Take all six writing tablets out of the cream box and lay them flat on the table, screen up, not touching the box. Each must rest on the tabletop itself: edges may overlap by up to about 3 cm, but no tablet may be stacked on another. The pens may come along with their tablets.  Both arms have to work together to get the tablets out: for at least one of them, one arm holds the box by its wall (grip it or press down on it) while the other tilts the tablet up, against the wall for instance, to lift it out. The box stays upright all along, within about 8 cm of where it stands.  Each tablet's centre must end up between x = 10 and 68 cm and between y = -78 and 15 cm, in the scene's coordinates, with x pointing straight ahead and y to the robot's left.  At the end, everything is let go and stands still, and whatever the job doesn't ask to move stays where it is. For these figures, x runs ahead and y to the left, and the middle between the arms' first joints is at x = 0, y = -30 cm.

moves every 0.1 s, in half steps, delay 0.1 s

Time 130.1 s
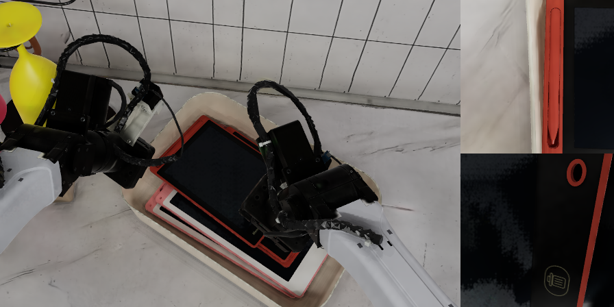C559 R518682327473593525577536447044 L471674352535582546580499441003

R495500507495468509500
R492496517503472508500
R492496517505478505500
R492496517509484505500
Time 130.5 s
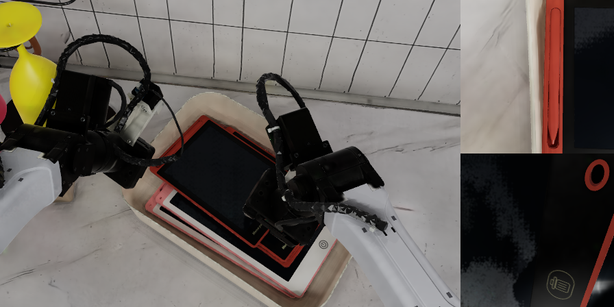C559 R517682327468593516580536452044 L471674352535582546580499441003

R492496517511488505500
R493496519511488505500
R493498519511490505500
R493496519511490505500
